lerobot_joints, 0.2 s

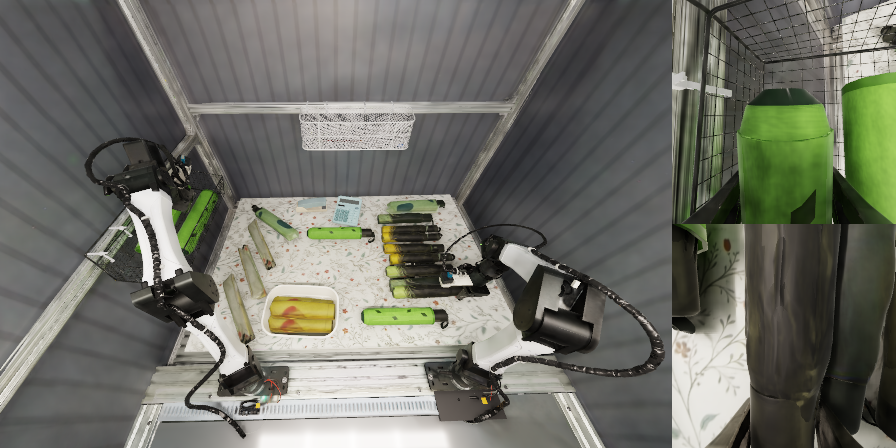R joints -25 96 60 -62 -12 -115, 244 -374 43, -4 26 -97, 100 1 -4, 41. L joints 25 115 139 -71 -9 37, 435 540 336, 53 44 -72, 1 -86 -51, 53. Camera -53 57 795, 63 -1 -77, -2 -100 -1
{"right_j1.pos": -24.8, "right_j2.pos": 96.4, "right_j3.pos": 60.3, "right_j4.pos": -61.5, "right_j5.pos": -12.1, "right_j6.pos": -114.9, "right_grip.pos": 45, "left_j1.pos": 25.1, "left_j2.pos": 115.1, "left_j3.pos": 139.2, "left_j4.pos": -71.1, "left_j5.pos": -9.3, "left_j6.pos": 37.4, "left_grip.pos": 58}

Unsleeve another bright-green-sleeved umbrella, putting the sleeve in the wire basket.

{"right_j1.pos": -25.0, "right_j2.pos": 99.2, "right_j3.pos": 58.1, "right_j4.pos": -63.1, "right_j5.pos": -12.2, "right_j6.pos": -114.0, "right_grip.pos": 0, "left_j1.pos": 26.6, "left_j2.pos": 116.8, "left_j3.pos": 138.5, "left_j4.pos": -70.7, "left_j5.pos": -7.3, "left_j6.pos": 36.1, "left_grip.pos": 13}
